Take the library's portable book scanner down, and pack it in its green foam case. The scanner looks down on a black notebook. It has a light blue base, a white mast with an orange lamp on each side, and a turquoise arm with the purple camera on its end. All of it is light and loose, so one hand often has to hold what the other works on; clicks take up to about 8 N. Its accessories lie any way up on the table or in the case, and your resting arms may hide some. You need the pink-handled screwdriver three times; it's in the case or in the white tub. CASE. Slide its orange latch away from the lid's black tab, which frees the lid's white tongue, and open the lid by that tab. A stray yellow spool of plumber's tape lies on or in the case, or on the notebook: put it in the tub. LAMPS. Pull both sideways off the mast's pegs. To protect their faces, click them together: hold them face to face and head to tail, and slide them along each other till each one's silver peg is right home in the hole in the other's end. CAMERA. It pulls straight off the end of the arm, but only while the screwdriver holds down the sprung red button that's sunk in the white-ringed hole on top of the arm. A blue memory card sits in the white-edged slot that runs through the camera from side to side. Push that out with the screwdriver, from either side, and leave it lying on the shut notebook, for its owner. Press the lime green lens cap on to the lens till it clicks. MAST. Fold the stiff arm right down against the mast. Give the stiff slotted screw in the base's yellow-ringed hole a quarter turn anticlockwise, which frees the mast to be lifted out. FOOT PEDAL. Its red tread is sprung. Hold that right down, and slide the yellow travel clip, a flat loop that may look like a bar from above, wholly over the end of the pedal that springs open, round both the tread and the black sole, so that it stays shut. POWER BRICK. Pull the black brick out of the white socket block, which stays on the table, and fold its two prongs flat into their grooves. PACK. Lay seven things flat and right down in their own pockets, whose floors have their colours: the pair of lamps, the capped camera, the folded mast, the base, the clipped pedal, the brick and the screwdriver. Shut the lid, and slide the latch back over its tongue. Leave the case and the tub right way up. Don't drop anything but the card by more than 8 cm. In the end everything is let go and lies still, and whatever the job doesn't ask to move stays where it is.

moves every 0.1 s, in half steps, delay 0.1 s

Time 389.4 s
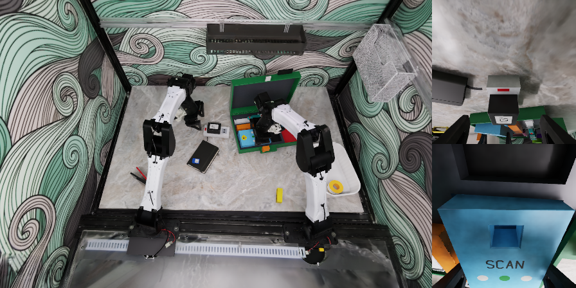C560 R542728395480598509516512402078 L480720411538592495514500599074

R508500488495498495490
R506504491490500492490
R511506492488500490490
R506512497486500488490
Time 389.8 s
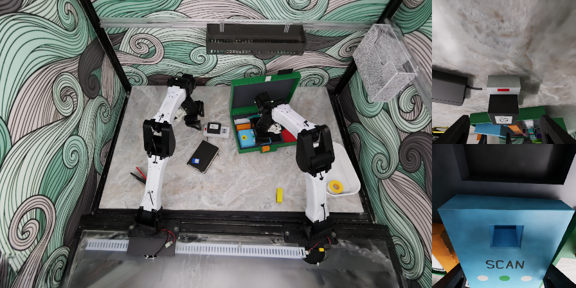C560 R542727396480598508516511402078 L480720411538592495514500599074

R503522495483500485490
R501526494479502484490
R502522489481502485490
R505522485484502489490
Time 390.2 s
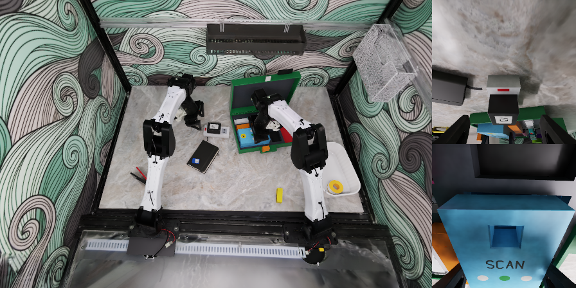C560 R541727398485599504517507402078 L480720411538592495514500599074

R510522480486500492490
R509520482489500494490
R507520484491500496490
R507520484491500496490
R507520484491500496490
R507518484491500496490
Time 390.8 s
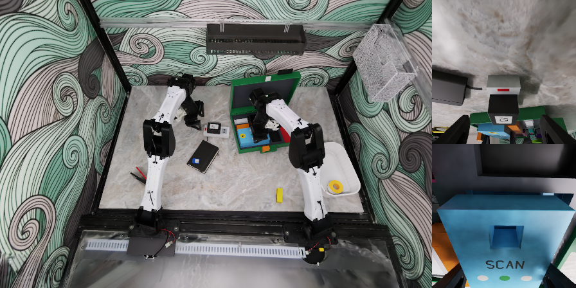C560 R541728398487599503517505402078 L480720411538592495514500599074

R508518486491500496490
R508518486491502498490
R508516486491502498490
R508516486491502498490
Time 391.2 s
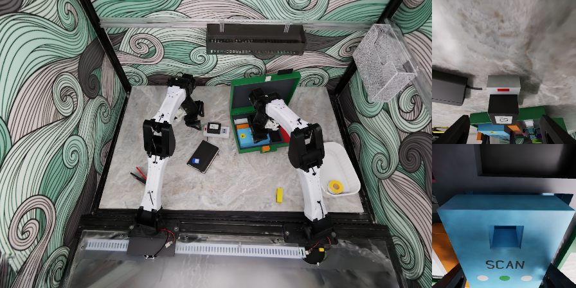C560 R541728398488599503517505402078 L480720411538592495514500599074

R508516486491502498490
R506516487491502498490
R506516487491502498490
R506516487491502498490
R506516487491500498490
R506514487491500498490
R506516487491502498490
R506516487493502497490
R506516487493500497490
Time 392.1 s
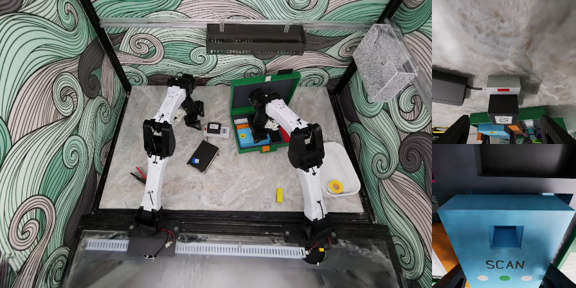C560 R541728398488599502517505402078 L480720411538592495514500599074

R498496498506502509490
R490478510518502521490
R494476503516500519490
R493474497511500516490
R495472497507498513490
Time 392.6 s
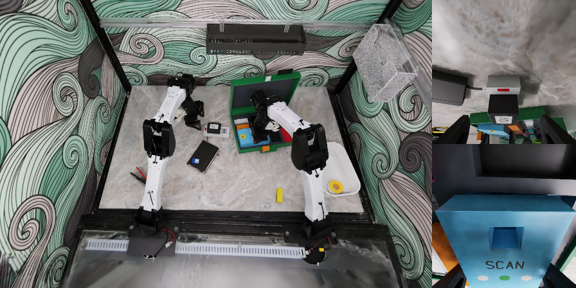C560 R541728398485599507517510402078 L480720411538592495514500599074

R500474492506498511490
R504474489504500509490
R506474489502500510490
R508474488501500508490
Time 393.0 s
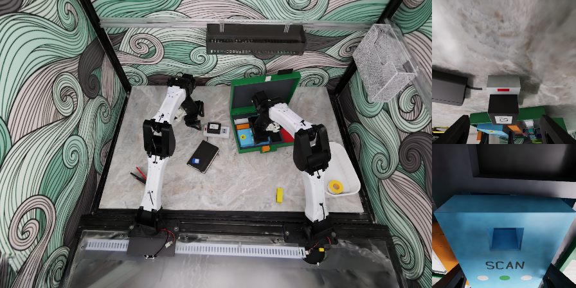C560 R541728397483598509517512402078 L480720411538592495514500599074

R510474486501502508490
R510474488501502506490
R508474490501502506490
R507474493
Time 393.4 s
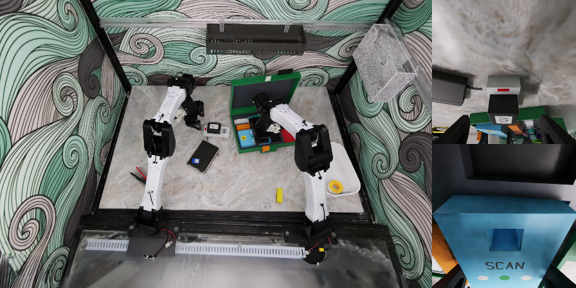C560 R542729396482598509518512402078 L480720411538592495514500599074

R507474493
R507474493
R507474493
R507474495
R504472497
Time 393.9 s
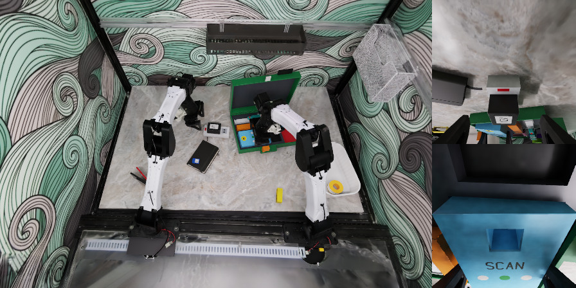C560 R542729395480598508516511402078 L480720411538592495514500599074

R504472497
R504472499
R504472499
R502474500
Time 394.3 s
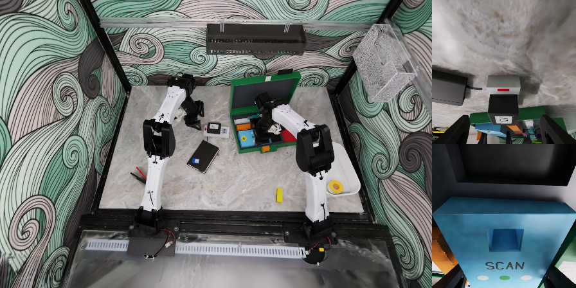C560 R542728395479597508516511402078 L480720411538592495514500599074

R502478500
R500486502
R501494504
R499498504
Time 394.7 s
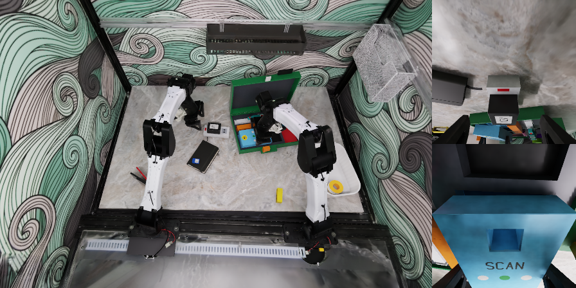C560 R543726393480598507517510402078 L480720411538592495514500599074

R492498522509502502490
R489496527511500504490
R489498527511500504490
R488492525509500504490
R490486520507500505490
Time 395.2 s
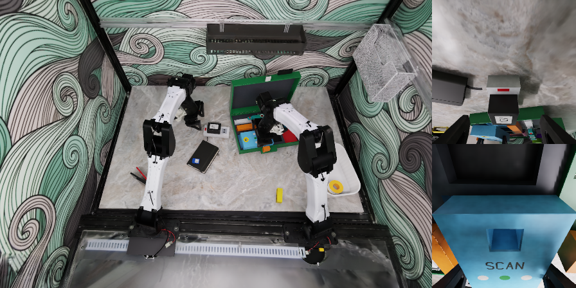C560 R544726392481598504516507402078 L480720411538592495514500599074

R488486521507500505490
R486490521505500507490
R484496521506500509490
R484502523506500509490
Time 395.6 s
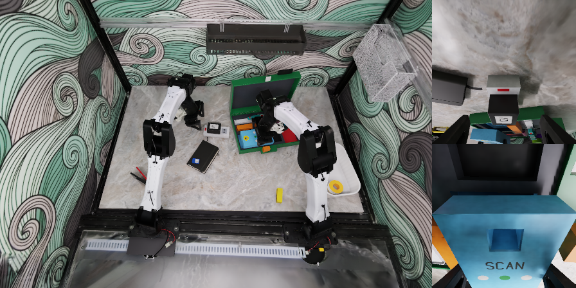C560 R544723393481598505516508402078 L480720411538592495514500599074

R486508521503500507490
R485508519503500507490
R485510519503500507490
R487514517503500507490
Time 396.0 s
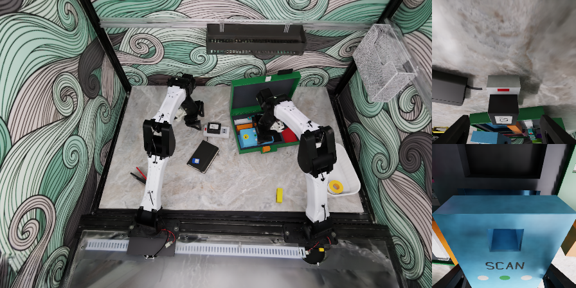C560 R544722393481598506516509402078 L480720411538592495514500599074

R487516517503500507490
R489516516503500507490
R490516514
R495516507
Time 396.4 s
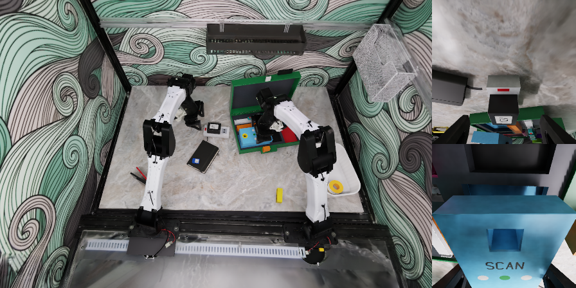C560 R542722395478597507516511402078 L480720411538592495514500599074

R498512502
R500504500
R501502496
R503504495
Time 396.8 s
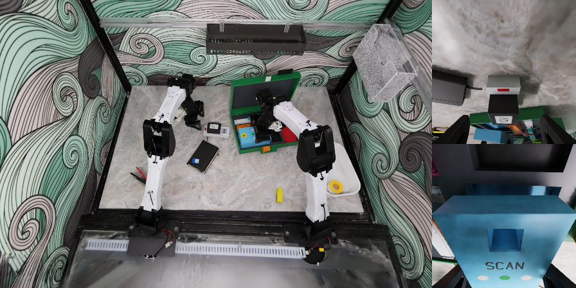C560 R542723396477597508516512402078 L480720411538592495514500599074

R503504495
R503504495
R501502496
hold
hold
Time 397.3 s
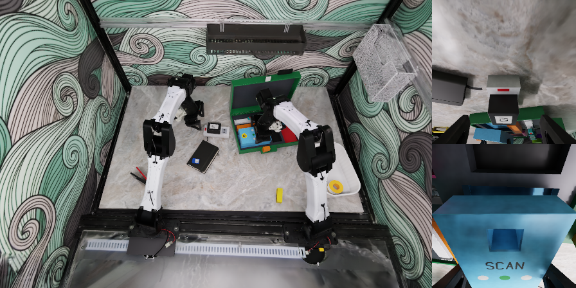C560 R542724396477597507516511402078 L480720411538592495514500599074

hold
R500504500
R498506502
R498510502
R500514502
R500514500
R500514500
R502510500
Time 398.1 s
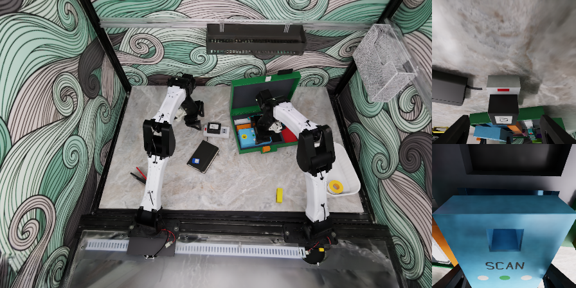C560 R542725395477597507516510402078 L480720411538592495514500599074

R504508501
R506506501
R506504499
R506502499
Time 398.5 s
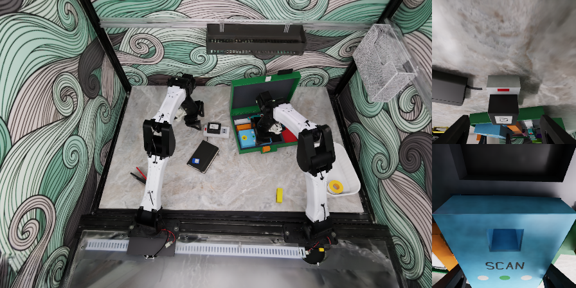C560 R542727395477597507515511402078 L480720411538592495514500599074

R504502497
R503502493500498498490
R500504490498498498490
R500504492495498497490
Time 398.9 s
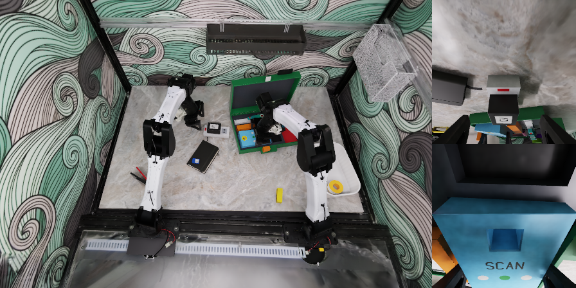C560 R543728395477597507515511402078 L480720411538592495514500599074

R499502494495498497490
R499502494495498497490
R499502496
hold
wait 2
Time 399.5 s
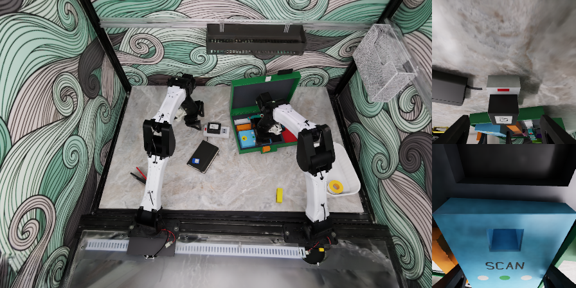C560 R542729395477597507516510402078 L480720411538592495514500599074

hold
hold
hold
hold
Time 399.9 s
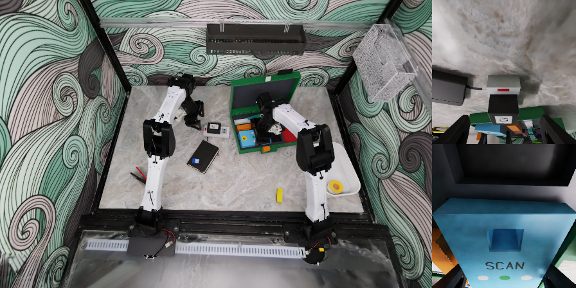C560 R542729395477597506516510402078 L480720411538592495514500599074

R504502497495500497490
R505504495489500494490
R504504497489500494490
R502504500491500494490
R502502500495500495514
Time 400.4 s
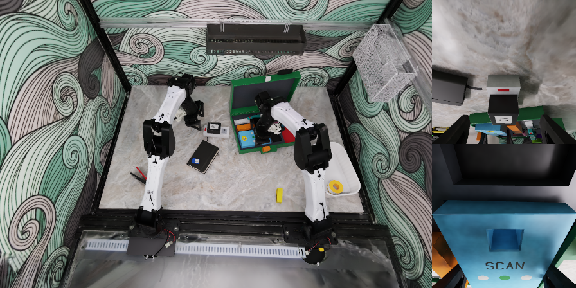C560 R542729395479598502516505401078 L480720411538592495514500599074

R502502500499500496510
R502500500502500498507
R504504497
R504504497
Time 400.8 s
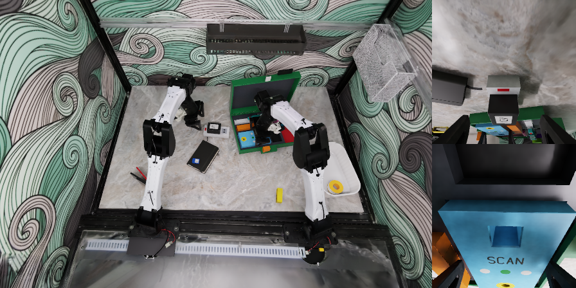C560 R542729396479598500516504401088 L480720411538592495514500599074

R504504497
R504504497
R506474497
R508442500
R507436503
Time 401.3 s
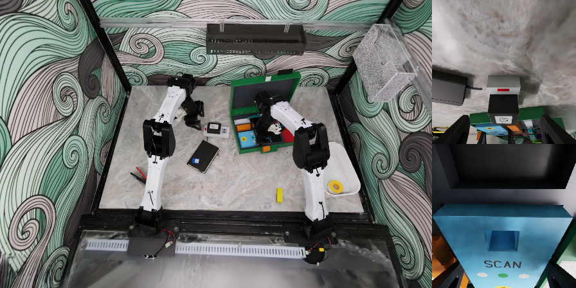C560 R543729395480598499516502401088 L480720411538592495514500599074

R512416508516490499500
R520412500524478498500
R527400501534468496500
R529394503540464497500
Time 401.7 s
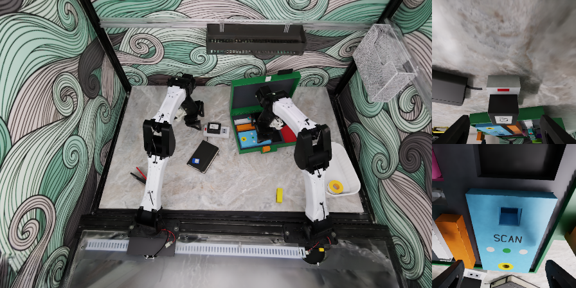C560 R544720396481598504521508403088 L480720411538592495514500599074

R528404509540460495500
R527418513540460495500
R522430518541458492500
R517436517541456492500
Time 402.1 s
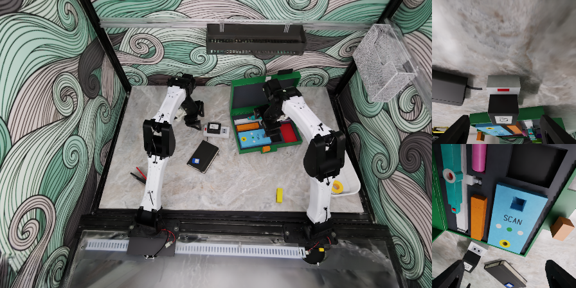C560 R547707395480597517538523411088 L480720411538592495514500599074

R514434520544456494490
R511432524546454494490
R509436525548454493495
R503438528548454493500
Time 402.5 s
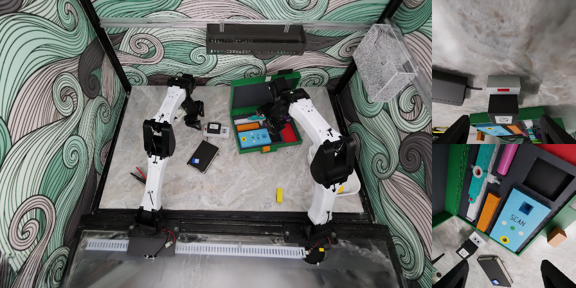C560 R549700395479594528556535425078 L480720411538592495514500599074

R499442527548454493500
R495442529548454493500
R493444530548452493500
R489444528546452495500
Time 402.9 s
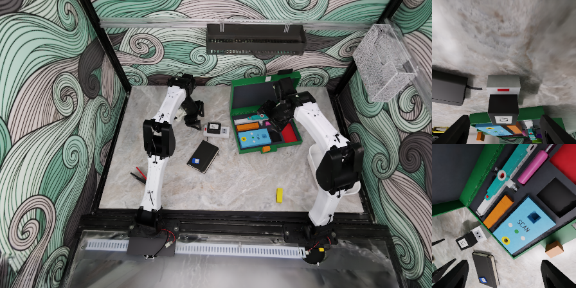C560 R550696396476589538572543445078 L480720411538592495514500599074

R485446529546450495500
R480448526546450495500
R477452527548450495494
R474454525548448495493
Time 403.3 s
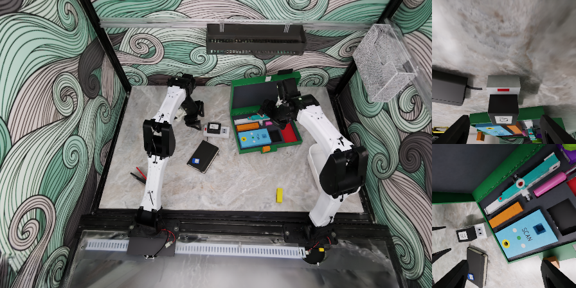C560 R549693398471584545583546468077 L480720411538592495514500599074

R470454526548448495500
R467454529548448497500
R460458526548446497500
R453460523546446497500
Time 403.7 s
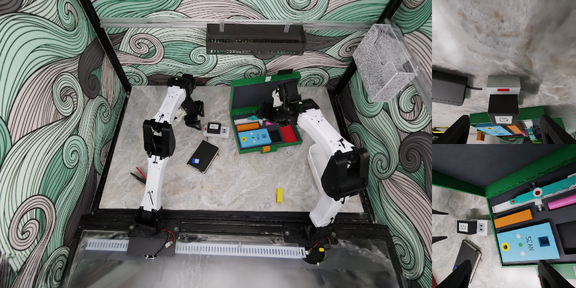C560 R546693399464579549589544494072 L480720411538592495514500599074

R451462521546444497500
R449464524546444497500
R448474524544444498495
R443484521542444496495
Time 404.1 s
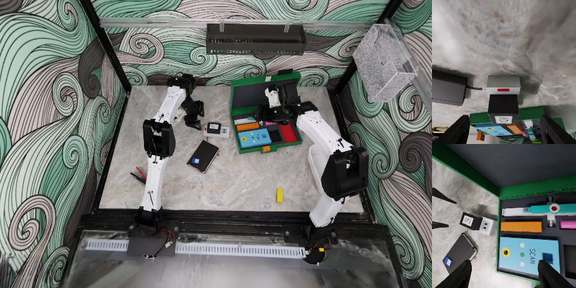C560 R542693401455573551589540521071 L480720411538592495514500599074

R437496520540442497500
R432508519538442495500
R426516518536440495500
R424518516534440498500
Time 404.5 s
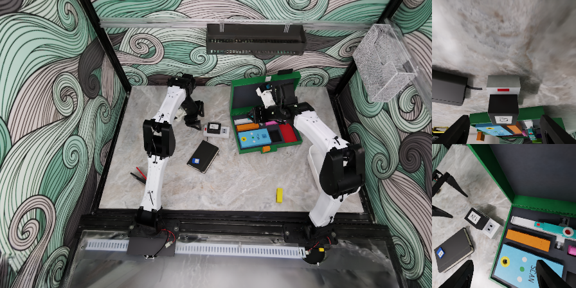C560 R537694403446569549583531547068 L480720411538592495514500599074

R419516515535440500500
R416508518536440499500
R410500521537438501500
R409496523539438503500
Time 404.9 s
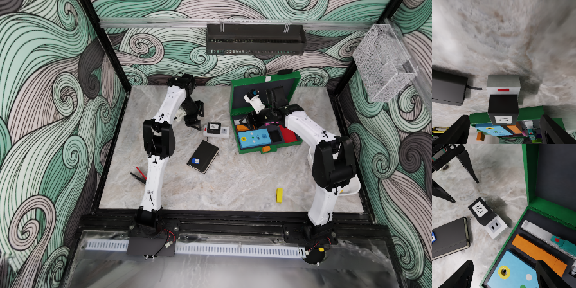C560 R528702403439568540569522568068 L480720411538592495514500599074

R406500520538438505500
R405510514533438504500
R400516510530438507500 L509516496
R398518509528438507500 L521534494
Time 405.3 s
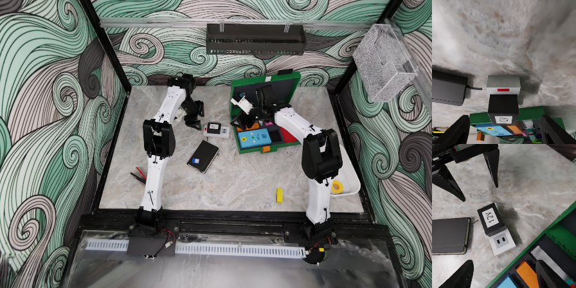C560 R517706407431565531549511586068 L480720411538592495514500599074

R423510500520452507500 L518530497
R430512497516458507500 L521522504506498499500
R438512493512462508500 L520510510509496496500
R436512498512462508500 L518514509507496497500
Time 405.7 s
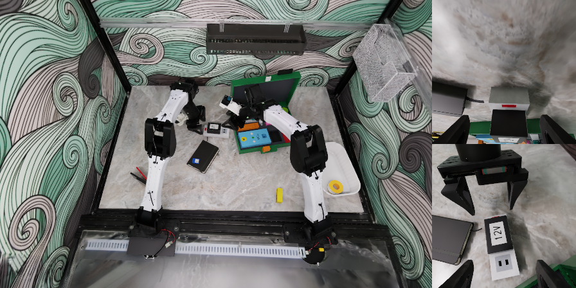C560 R506710409426564522530503595068 L481727409537593492514503599074

R442516493507466507500 L514508512507496497500
R455520488505474507500 L512498512507496497500
R467518488503480507500 L510492508508496499500
R474516491502484510500 L507488507506496499500
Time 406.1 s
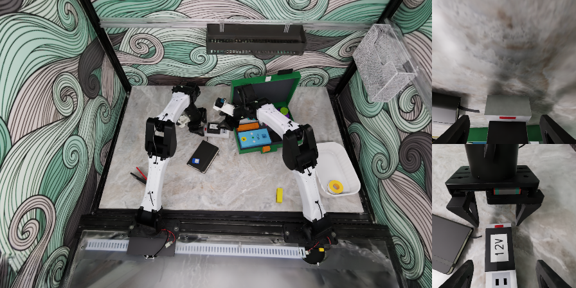C560 R500714409424563515519499598068 L483731409537593493513502599074

R477516494502488510500 L507484505
R477516494502488510500 L505482505
R475514497502488510500 L505482505
R473518495502488510500 L503486504
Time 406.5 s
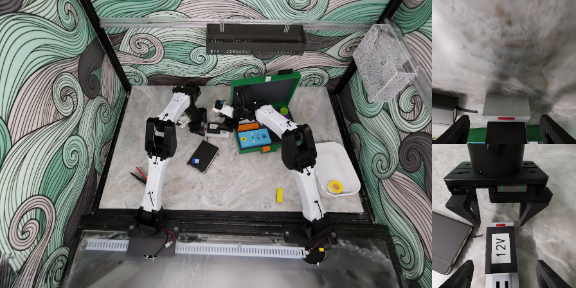C560 R500716409424564514517499598068 L483730410538593495513500599074

R473516495502488510500 L502492502
R475508495502490512500
R475498497504490511500 L500504498
R477496496504490511500 L500504498
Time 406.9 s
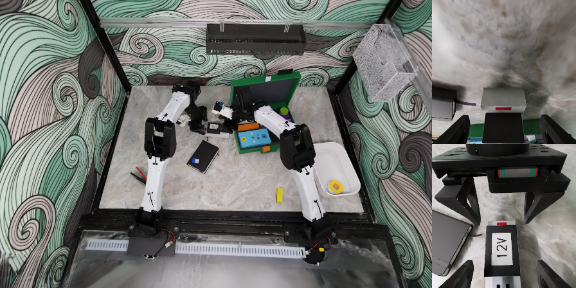C560 R499719409424564513517500599068 L484728410538592497512499599074

R479498494502490512500 L500504498
R479498494502490512500
R483500495501492508500
R487504494501494506500
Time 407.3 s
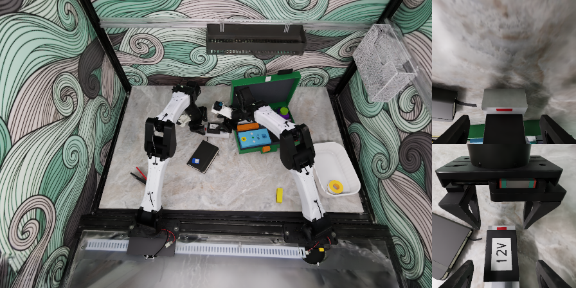C560 R498718409422561512515499599068 L484729410538592496512499599074

R493504497
hold
hold
R504502499
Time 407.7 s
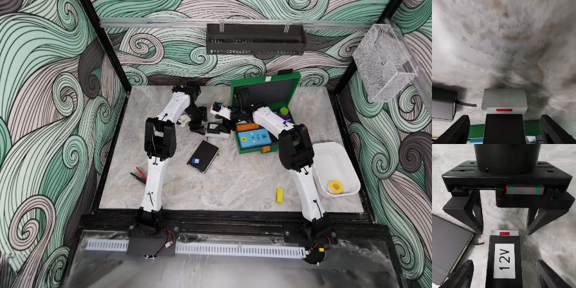C560 R496718408420559511512498599068 L484729410538592496512499599074

R504504499
R504504501
hold
hold
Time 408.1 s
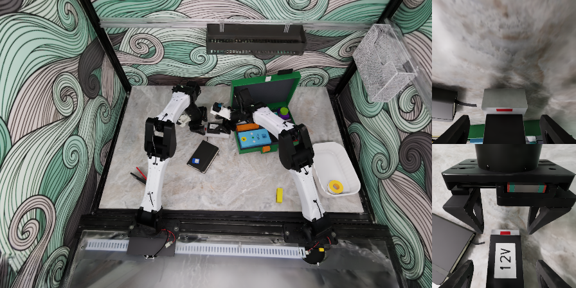C560 R496719408420560510512499599068 L484729410538592496512499599074

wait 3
R498512502 L504510499
R496522503 L506518501
R496530503 L508522500
R496530501500502498500 L509518502500502498500
R492526501 L507518503
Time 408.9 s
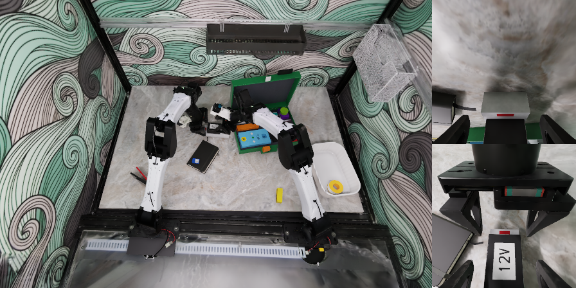C560 R496721408420560511512499599068 L484731410538592496512499599074

R486516503 L507520503
R482514503 L506526501
R478514504 L508530499
R477512506 L507534497
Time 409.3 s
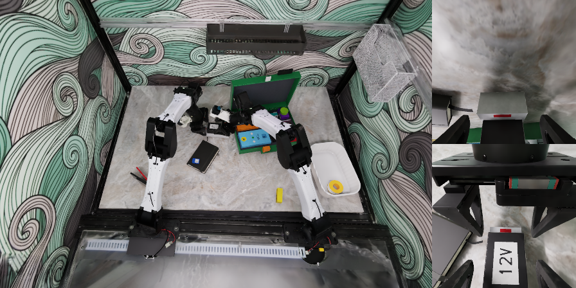C560 R495724408420560510511499599068 L485731410538592497513498599074

R481504508 L506530499
R488494510 L504526499
R492488512504506499500 L502524500
R492486514504506499500 L502524498
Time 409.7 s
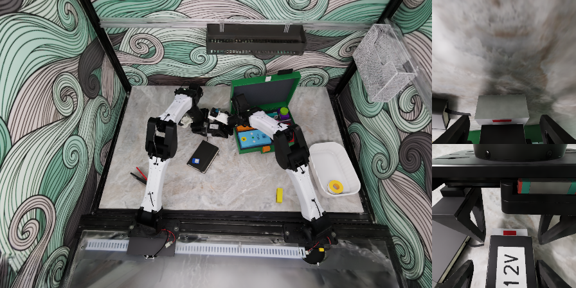C560 R493727407421560508511500599068 L486732410538592498513497599074

R492486512502506500500 L501524496494500501500
R492486512 L501524496494500501500
R494490509 L501524496
R496496503 L502520498
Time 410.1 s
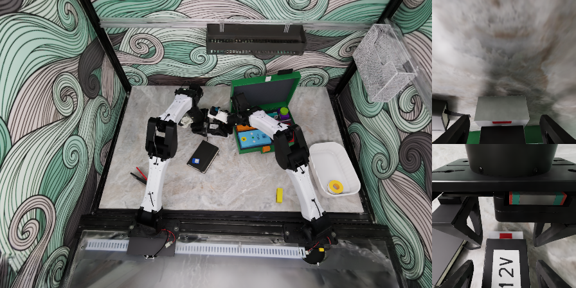C560 R493725409421560511512499599068 L486733410538592497513497599074

L502512498
hold
L502494502
L500494502
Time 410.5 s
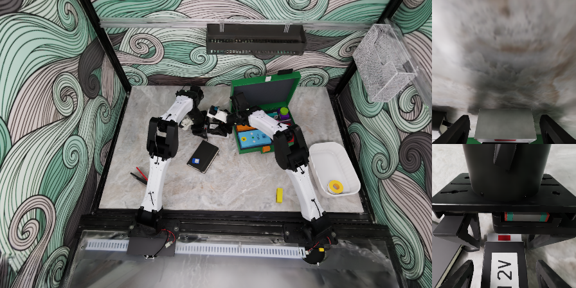C560 R492725409421560511514499599068 L486736410538593495513500599074

L500494502
L500494502
L500494502
L500494502
L500494502
L500494502
L500496502
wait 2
R500502500500498500464 L500500498498500500463
R500502500500498500464 L500500498498500500463
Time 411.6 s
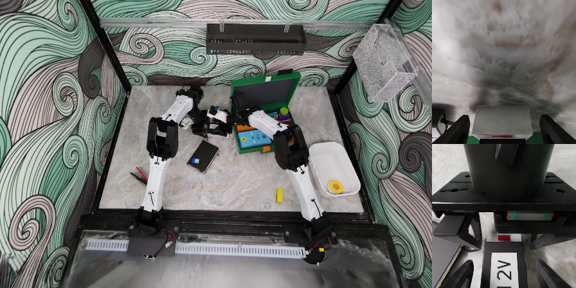C560 R492725409421560511514499599059 L486735410538592496513499599065

R500502500500498500482 L500500498498500500481
R500502498500498500489 L500502498500500500488
R502502498500498500489 L500502498500500500488
R500502498500500500489 L500502498500500500488
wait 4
L497508496498500500490
L493514495496500503490
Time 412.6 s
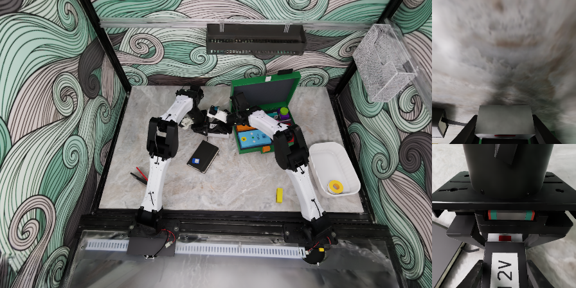C560 R492725409421560512514499599044 L486735410538592496513499599050

R500496498500498502490 L493514495
R498490498 L495514495
R498486498503498504490 L495514495
R498482498 L495514495
R498478498 L495514495
R498474498 L495514495
R498468498 L495514495
R498464498 L495512495
R498458498 L497512494
R498452498 L495512495
R498452498 L495512495
R496452501 L495512495
R496452501 L497512494
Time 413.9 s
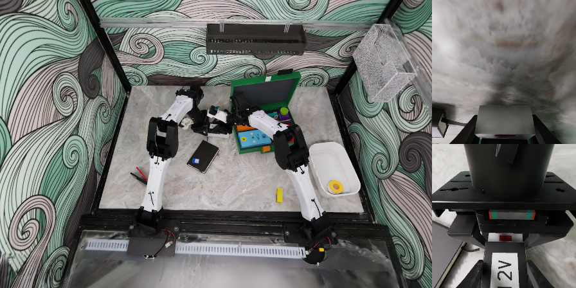C560 R492725409421560511513499599044 L486735410538592496513499599050

R496452501 L499512494
R496452501503498506490 L497512494
R496452501503498506490 L497512496
R496452501503498506490 L495512497
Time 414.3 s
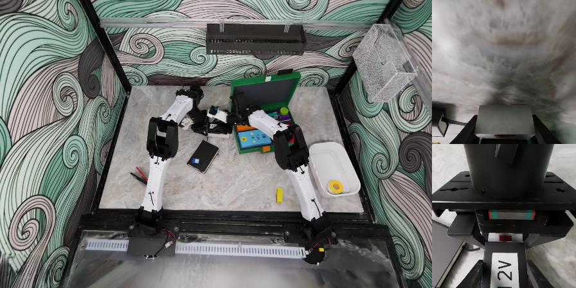C560 R493725409422561511514500599044 L486735410539592495513499599050

R494456501505498505490 L493512497
R494456503505498507490 L492512500499498506490
R493460503507498507490 L492512500499498506490
R493464503507498507490 L492512500499498506490
